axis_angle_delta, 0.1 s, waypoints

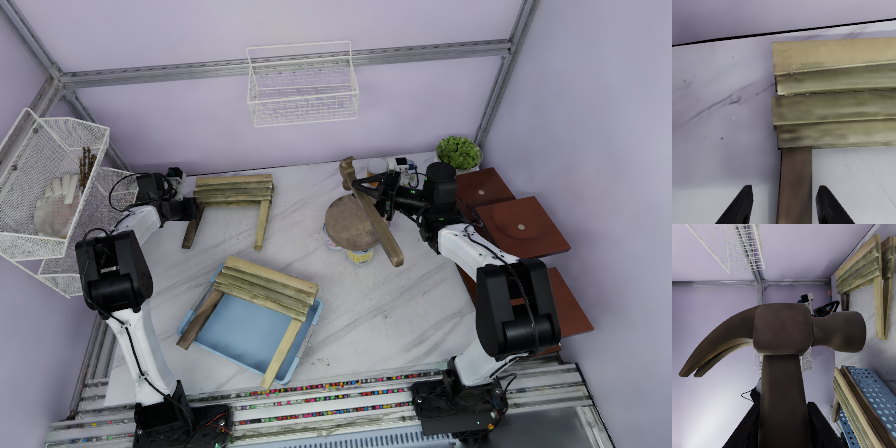R 406 -128 282, 44 90 -5, -3 -4 -100, 27. L 585 357 57, 65 -10 -76, -14 -99 1, 42. Camera -121 -43 913, 57 -3 -82, -10 -99 -3

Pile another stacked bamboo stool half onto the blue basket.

right position: 0.0 0.0 0.0; rotation: 0.05 0.83 -0.55 0.1; gripper: 0.0
left position: -0.4 -0.5 -1.8; rotation: -0.23 0.91 -0.33 1.3; gripper: 4.3
